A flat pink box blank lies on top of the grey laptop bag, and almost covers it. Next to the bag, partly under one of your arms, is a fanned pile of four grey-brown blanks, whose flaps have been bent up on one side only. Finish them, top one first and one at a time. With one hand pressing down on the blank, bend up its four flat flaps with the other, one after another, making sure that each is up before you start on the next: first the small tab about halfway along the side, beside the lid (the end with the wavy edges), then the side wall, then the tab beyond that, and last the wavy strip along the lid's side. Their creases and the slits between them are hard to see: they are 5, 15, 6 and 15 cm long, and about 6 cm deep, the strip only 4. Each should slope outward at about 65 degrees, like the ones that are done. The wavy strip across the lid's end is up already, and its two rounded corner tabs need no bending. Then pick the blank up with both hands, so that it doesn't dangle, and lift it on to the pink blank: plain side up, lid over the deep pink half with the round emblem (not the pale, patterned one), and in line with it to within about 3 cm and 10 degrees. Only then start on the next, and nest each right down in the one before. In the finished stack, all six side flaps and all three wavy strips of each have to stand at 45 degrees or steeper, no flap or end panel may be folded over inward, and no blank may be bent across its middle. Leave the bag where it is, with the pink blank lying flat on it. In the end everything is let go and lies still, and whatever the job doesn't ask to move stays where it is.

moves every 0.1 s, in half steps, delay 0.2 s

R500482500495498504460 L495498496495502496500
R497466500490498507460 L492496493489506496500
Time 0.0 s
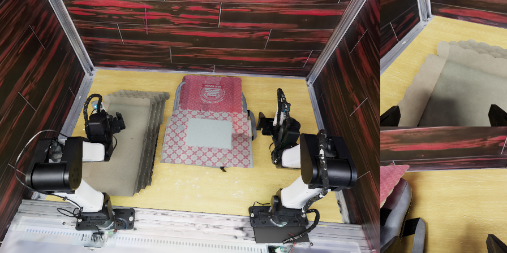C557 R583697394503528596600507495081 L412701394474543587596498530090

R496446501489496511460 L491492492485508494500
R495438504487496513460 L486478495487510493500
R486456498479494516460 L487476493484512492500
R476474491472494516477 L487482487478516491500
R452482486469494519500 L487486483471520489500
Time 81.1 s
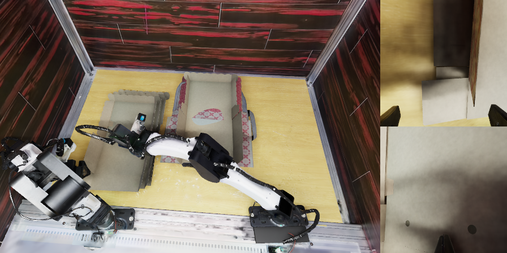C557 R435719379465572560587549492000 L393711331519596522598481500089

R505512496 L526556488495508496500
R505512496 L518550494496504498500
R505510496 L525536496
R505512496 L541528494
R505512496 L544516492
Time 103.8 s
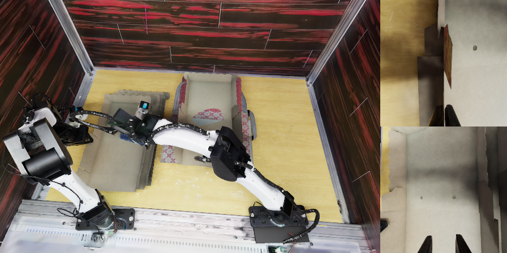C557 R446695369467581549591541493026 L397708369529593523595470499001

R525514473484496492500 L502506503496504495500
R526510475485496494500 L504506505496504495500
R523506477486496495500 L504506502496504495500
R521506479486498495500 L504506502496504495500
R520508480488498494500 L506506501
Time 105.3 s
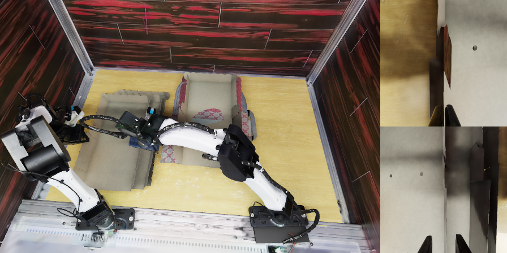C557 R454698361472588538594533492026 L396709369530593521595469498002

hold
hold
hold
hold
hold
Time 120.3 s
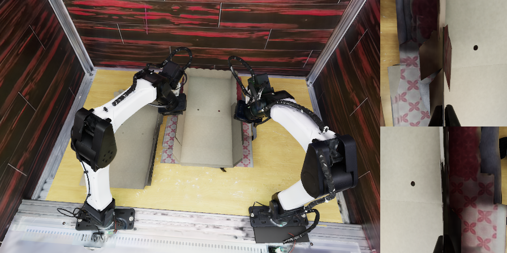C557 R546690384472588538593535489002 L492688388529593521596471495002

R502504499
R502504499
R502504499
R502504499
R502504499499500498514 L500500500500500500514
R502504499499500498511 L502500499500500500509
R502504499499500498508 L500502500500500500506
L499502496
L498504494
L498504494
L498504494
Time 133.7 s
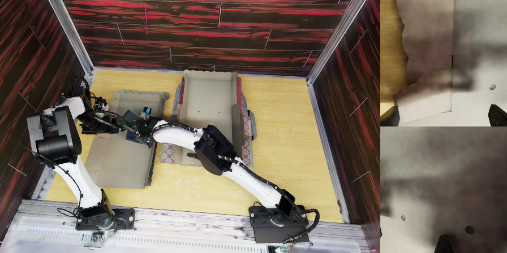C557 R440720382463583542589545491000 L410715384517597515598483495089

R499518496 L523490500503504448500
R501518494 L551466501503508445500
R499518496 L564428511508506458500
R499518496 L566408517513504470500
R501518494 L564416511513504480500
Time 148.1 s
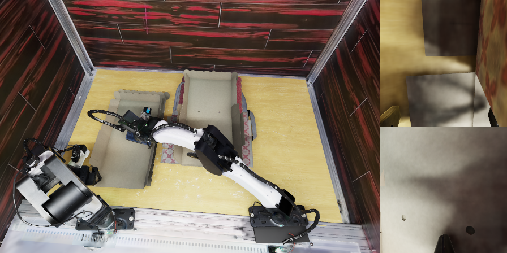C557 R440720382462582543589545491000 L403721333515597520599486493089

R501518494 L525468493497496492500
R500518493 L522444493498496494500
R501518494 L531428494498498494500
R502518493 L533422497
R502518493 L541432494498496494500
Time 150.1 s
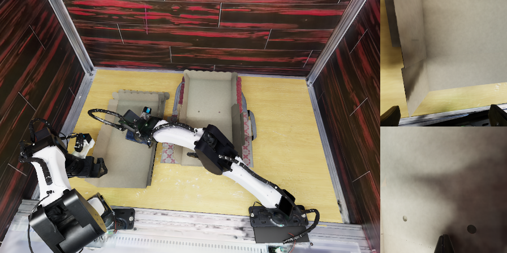C557 R440720382461582542588546491000 L414699331519597518598482495089

R504516495 L497496502
R504516495
R504516495
R505516494
R504516495
R505516494 L484512525501498502500
R504516495 L472524549501494502500
R504516495 L465530562501492502500
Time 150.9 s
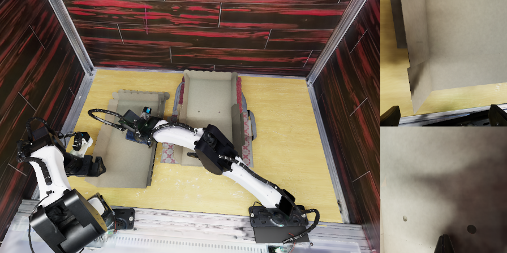C557 R440720382461582542588546491000 L413698333519597518598482495089

R504516495 L469526581505492504500
R505516494 L477518595506496505500
R504516495 L484512598508496507500
R505516494 L487512598506494505500
R504516495 L490514596505492504500
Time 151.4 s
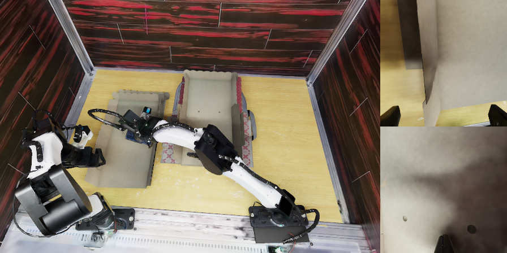C557 R440720382461582542588546491000 L409703345520597516598480495089

R504516495 L493512593504492505500
R504516495 L494514595504494505500
R505516494 L494514595504494505500
R504516495 L494514590504494505500
R504516495 L495516592502492506500
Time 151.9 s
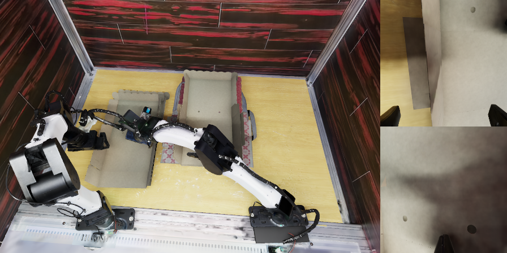C557 R440720382461582542588546491000 L409705363520596518598480496089

R505516494 L496516591501494504500
R504516495 L496516591501494504500
R505516494 L495520589501494504500
R505516494 L498524587499494506500
R505516494 L500524583498496504500
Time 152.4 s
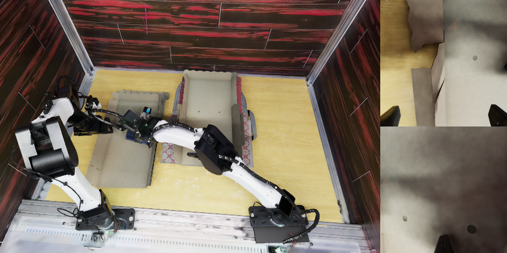C557 R440720382461582542588546491000 L409707381520596519598481496089

R504516495 L504530580498496504500
R504516495 L503532573498496504500
R504516495 L505534562498496504500
R504516495 L504532552498496504500
R505516494 L503524533498496504500
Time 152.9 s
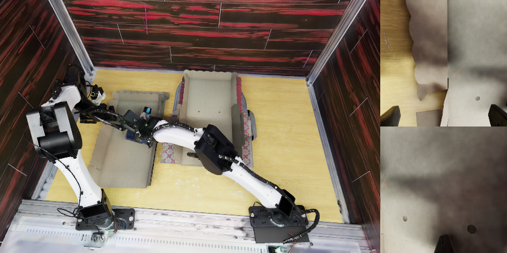C557 R440720382461582542588546491000 L410711397519596519598481496089

R505516494 L502528519498496504500
R505516494 L504532509498496504500
R504516495 L506538505
R504516495 L508542504
R504516495 L509542498
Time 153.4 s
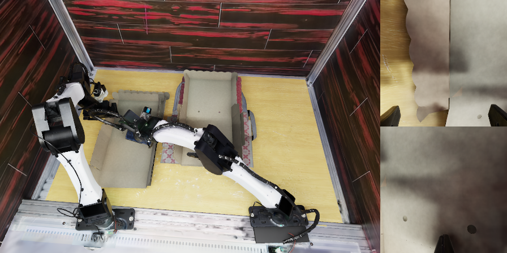C557 R440720382461582542588546491000 L410713401519596520598481497089

R505516494 L506544495495498504500
R504516495 L506544495495498504500
R505516494 L506544495495498504500
R505516494 L506542495495498504500
R505516494 L506536495495498504500
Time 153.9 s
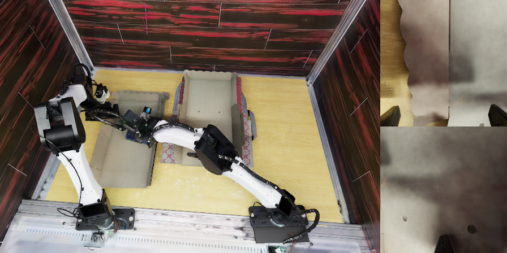C557 R440720382461582542588546491000 L411716401519596520598481497089

R505516494 L504530495
R505516494 L504526495
R505516494 L502526493495498504500
R505516494 L502526493495498504500
R505516494 L502524493
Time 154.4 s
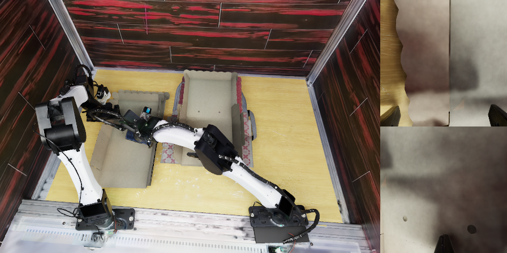C557 R440720382461582542588546491000 L411718402519596520598481497089

R505516494 L502514496
R505516494 L500506500
R505516494 L500504500
R505516494 L499504498
R505516494 L499504498
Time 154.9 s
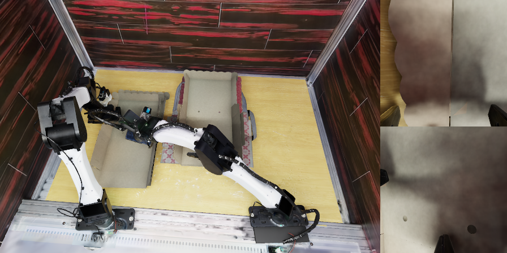C557 R440720382461582542588546491000 L412720401517597519598483498089

R505516494 L499504498
R505516494 L500504500
R505516494 L500504500
R505516494 L499504498
R505516494 L499504498
R505516494 L500504500
R505516494 L516504505
R505516494 L531506511500502500500
R505516494 L537500509
R505516494 L540496507
R505516494 L532484503
R505516494 L531472501500502493500
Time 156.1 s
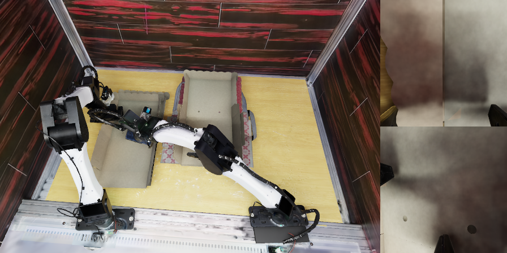C557 R440720382461582542588546491000 L414721402514597519599486498089

R505516494 L536462500500504490500
R505516494 L542452498500504490500
R505516494 L518438501500504480500
R505516494 L495426504501504469500
R505516494 L498448504502504456500
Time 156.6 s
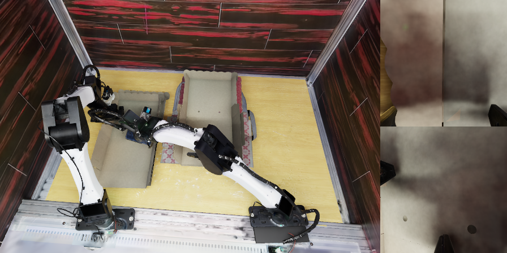C557 R440720382461582542588546491000 L414720402512598518599488499089

R505516494 L502486499503506448500
R505516494 L523496490496506445500
R505516494 L547482489496508442500
R505516494 L557450499502506456500
R505516494 L500500500500500500500
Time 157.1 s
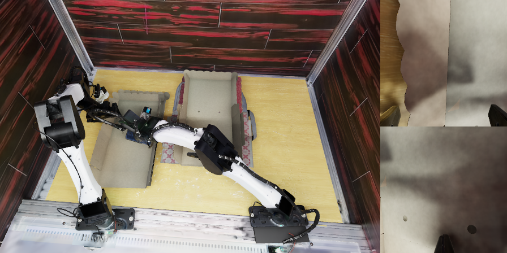C557 R440720382461582542588546491000 L412718402535592516594465501089

R505516494 L500500500500500500500
R505516494 L490504500499500506500
R505516494 L496500498
R505516494 L494500499
R505516494 L502494496502502496500
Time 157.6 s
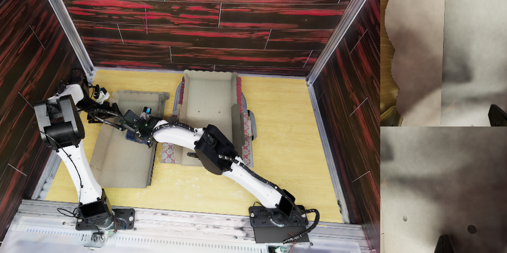C557 R440720382461582542588546491000 L413718402537592517593463501089

R505516494 L508488494504504489500
R505516494 L515482493505504486500
R505516494 L522476493504504482500
R505516494 L531468494503504480500
R505516494 L532460493501504479500
R505516494 L535454493501504479500
R505516494 L535450496501504482500
R505516494 L537440499503502485500
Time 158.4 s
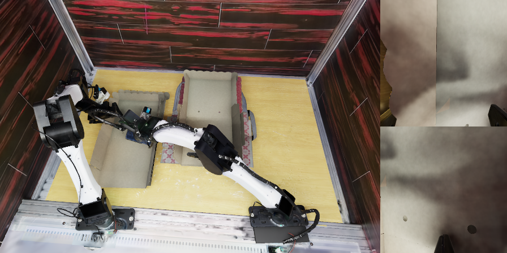C557 R440720382461582542588546491000 L415717402542589518590457500089

R505516494 L542428498503502485500
R505516494 L537432499503502488500
R505516494 L530432503506502491500
R505516494 L506420505509502506500
R505516494 L489406509510502520500
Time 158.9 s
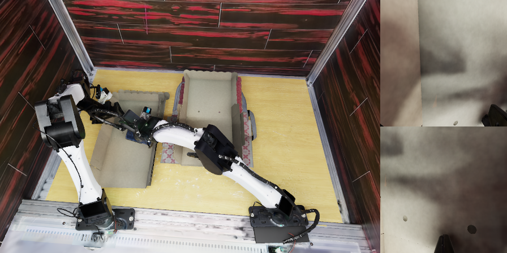C557 R440720382461582542588546491000 L419716401545588515589454501089

R505516494 L486410508510500520500
R505516494 L489422509509500516500
R505516494 L496442501506500508500
R505516494 L498456497505500504500
R505516494 L500456500505500504500
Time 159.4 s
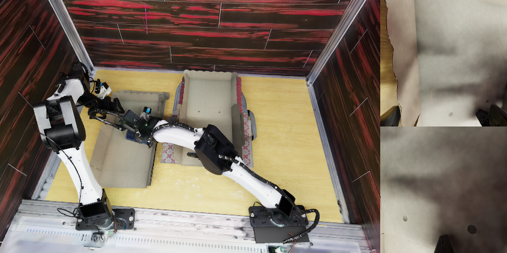C557 R440720382461582542588546491000 L417709401538591516592461499089

R505516494 L501456502507500502500
R505516494 L500458503507500502500
R505516494 L501466504507500500500
R505516494 L500482503
R505516494
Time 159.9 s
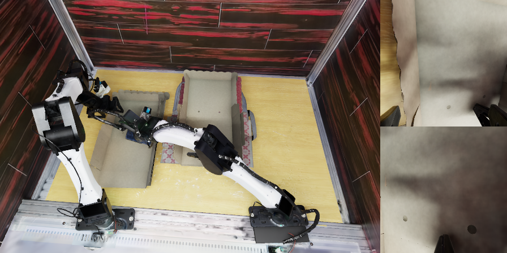C557 R440720382461582542588546491000 L417704401537591518593463499089

R505516494 L502506499
R505516494 L500506500
R505516494 L501506502
R505516494 L501506502
R505516494 L500504500
R505516494 L500506500
R505516494 L503506500
R505516494 L503506500
R505516494 L502506499
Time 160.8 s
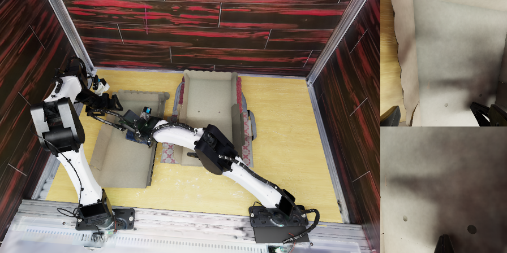C557 R440720382461582542588547491000 L418703401538591518593462498089

R505516494 L500506500
R503510498 L475496487500500503460
R500502500499500498500 L448488474500500503460
R498496504 L429480463501500504470
R498482501501500502500 L437484440502500506490
